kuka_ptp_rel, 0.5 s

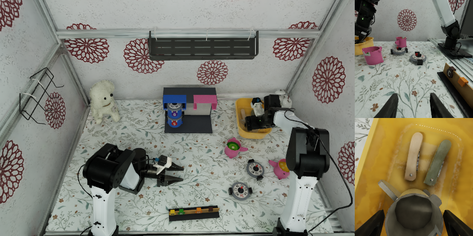R joints -6 125 93 -34 -8 -13, 524 -332 63, 49 8 -87, 16 -99 0, 83. L joints -19 119 30 72 75 14, 251 45 86, -10 -99 -7, -100 10 1, 41. Camera -124 62 897, 64 -1 -77, -2 -100 0

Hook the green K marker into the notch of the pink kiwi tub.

R: PTP_REL {A1 1.80, A2 -12.31, A3 -4.48, A4 -14.83, A5 -7.25, A6 -18.24}
R: GRIP(76.6)
L: GRIP(41.6)
